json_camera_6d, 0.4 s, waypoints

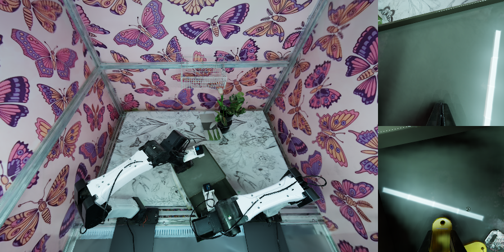R 92 363 649, -10 37 92, 95 -23 20, 21. L 9 181 732, 58 41 70, 22 75 -62, 0. Camera 902, -1 -64 -77
{"right": {"position": [0.092, 0.363, 0.649], "rotation": [-0.282, -0.901, 0.331, 0.954, -0.226, 0.196], "gripper": 0.021}, "left": {"position": [0.009, 0.181, 0.732], "rotation": [0.784, -0.516, -0.346, 0.220, 0.751, -0.622], "gripper": 0.000}}

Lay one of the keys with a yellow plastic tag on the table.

{"right": {"position": [0.094, 0.355, 0.646], "rotation": [-0.285, -0.904, 0.320, 0.953, -0.232, 0.196], "gripper": 0.017}, "left": {"position": [0.007, 0.185, 0.735], "rotation": [0.794, -0.514, -0.325, 0.228, 0.747, -0.624], "gripper": 0.000}}
